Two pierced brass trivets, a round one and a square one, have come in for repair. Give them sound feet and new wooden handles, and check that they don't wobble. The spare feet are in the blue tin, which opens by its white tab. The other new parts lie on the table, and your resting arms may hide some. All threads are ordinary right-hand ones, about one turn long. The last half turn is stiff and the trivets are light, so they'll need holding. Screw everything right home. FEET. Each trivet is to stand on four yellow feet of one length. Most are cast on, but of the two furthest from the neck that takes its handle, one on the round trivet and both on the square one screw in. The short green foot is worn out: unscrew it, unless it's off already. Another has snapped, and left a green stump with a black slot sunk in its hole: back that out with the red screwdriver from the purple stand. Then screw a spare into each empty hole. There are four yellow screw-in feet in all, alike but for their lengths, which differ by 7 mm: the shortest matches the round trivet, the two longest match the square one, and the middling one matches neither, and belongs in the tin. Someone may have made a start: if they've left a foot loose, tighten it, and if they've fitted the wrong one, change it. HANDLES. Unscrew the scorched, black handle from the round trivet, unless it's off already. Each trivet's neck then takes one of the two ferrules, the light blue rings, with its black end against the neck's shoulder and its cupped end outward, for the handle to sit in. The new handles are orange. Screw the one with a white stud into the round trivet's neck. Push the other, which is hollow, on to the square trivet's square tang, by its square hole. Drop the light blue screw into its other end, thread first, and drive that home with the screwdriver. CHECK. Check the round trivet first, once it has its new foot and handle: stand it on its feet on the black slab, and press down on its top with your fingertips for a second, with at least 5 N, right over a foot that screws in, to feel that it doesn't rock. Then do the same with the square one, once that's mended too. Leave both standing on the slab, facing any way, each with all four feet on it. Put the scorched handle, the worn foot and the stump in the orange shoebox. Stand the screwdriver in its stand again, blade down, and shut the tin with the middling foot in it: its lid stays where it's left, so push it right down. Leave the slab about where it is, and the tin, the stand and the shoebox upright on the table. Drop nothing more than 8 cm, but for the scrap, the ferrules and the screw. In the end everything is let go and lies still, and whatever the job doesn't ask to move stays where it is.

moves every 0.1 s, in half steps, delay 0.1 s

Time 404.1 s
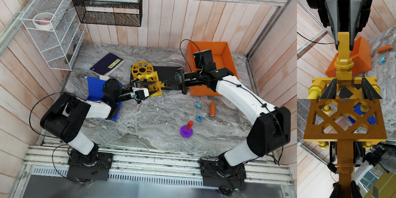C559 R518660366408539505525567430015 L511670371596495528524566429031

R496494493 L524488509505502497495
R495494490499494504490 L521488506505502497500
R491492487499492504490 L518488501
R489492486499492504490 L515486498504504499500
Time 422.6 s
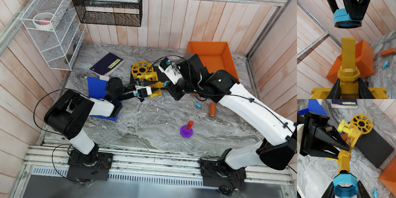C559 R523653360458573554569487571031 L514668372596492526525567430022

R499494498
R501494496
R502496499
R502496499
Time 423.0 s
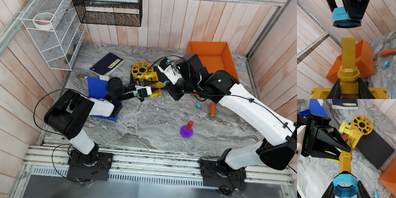C559 R522653360457573554568487572031 L514668372596492526525567430022

R502496499
R502496499
R502496499
R502496499
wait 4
R498504501
R496510505498502501500
R494514507497504503500
R491518510496506505500
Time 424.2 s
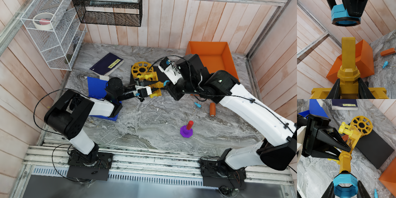C559 R522652360457572554569488571031 L514668372596492526525567430022

R491518508
R494516507
R494512507
R496512507
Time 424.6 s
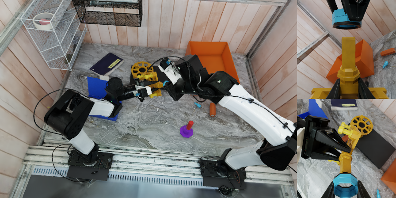C559 R522653360457572554571490570031 L514668372596492526525567430022

R496512505
R496512505
R497510503
R497508503
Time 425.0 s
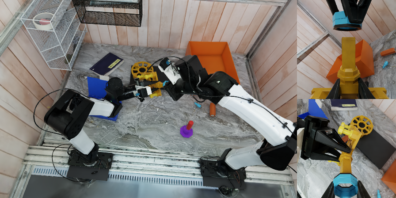C559 R522654360457572554571490570031 L514668372596492526525567430022

R497506503
R499506504
R499506502
R499506502
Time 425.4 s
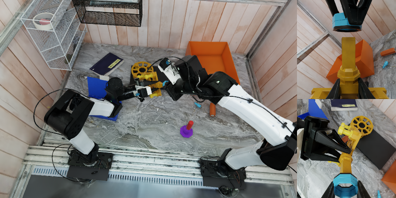C559 R521654361457572554571490570031 L514668372596492526525567430022

R498504499
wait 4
R502500501
R502500501502498501500
R499504504
R494506505
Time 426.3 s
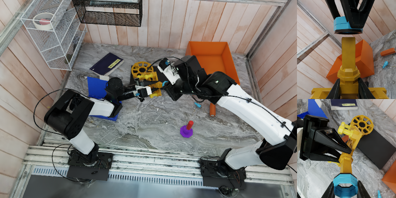C559 R521655361457573554571490570031 L514668372596492526525567430022

R494504507
R491504508
R491508510
R491510510
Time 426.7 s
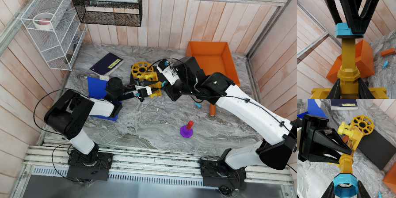C559 R520656362457572554571490570031 L514668372596492526525567430022

R493506508
R496500505
hold
hold
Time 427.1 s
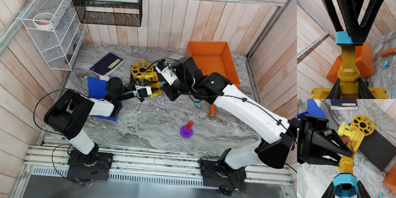C559 R520657362457572554571490570031 L514668372596492526525567430022

hold
R496504507493508508500
R493510510487520517500
R490514514481530523500
R490518514479534529500
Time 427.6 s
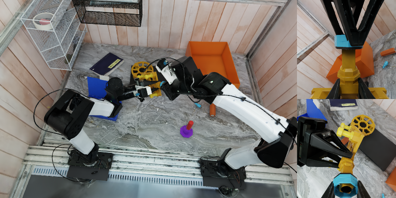C559 R519658364457572554575496565031 L514668372596492526525567430022

R490518514476536531500
R492516514479536529500
R490510512483530524500
R491510510489520516500
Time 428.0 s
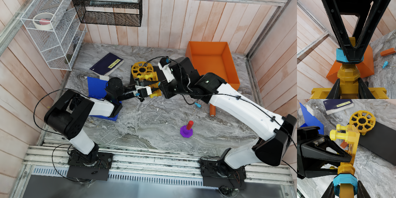C559 R517661365457572554585512552031 L514668372596492526525567430022

R493510510493512510500
R493512510496506505500
R493512510497504503500
R494508507
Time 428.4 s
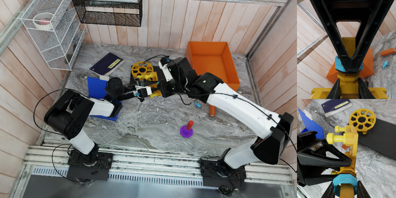C559 R516663367457572554586516548031 L514668372596492526525567430022

R494506505
R498502501
hold
hold
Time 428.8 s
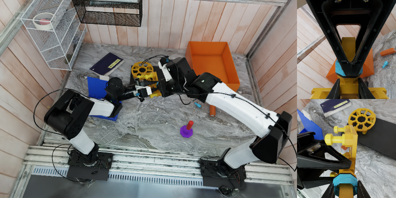C559 R516663367457572554586516548031 L514668372596492526525567430022

R498500501499502502516
R498500501499502502516
R498502499499500502510
R500502500
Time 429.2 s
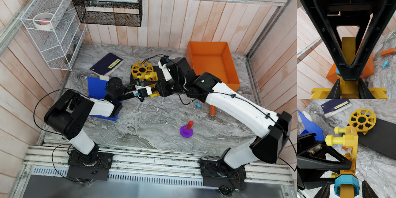C559 R515663367456572554586517547046 L514668372596492526525567430022

hold
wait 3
R512486489
R519472478
R541444454
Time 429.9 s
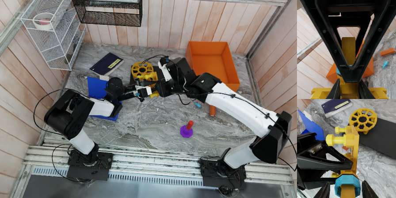C559 R515664367456572553586517548046 L514668372596492526525567430022

R562412431
R580412426504506501500
R589432430506512500500
R608490438502522492500
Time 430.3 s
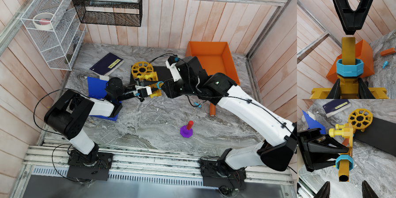C559 R525652359455570556587519546046 L514668372596492526525567430022

R620538446500528485500
R642574450497536482500
R655580454501540484500
R655578469506542487500
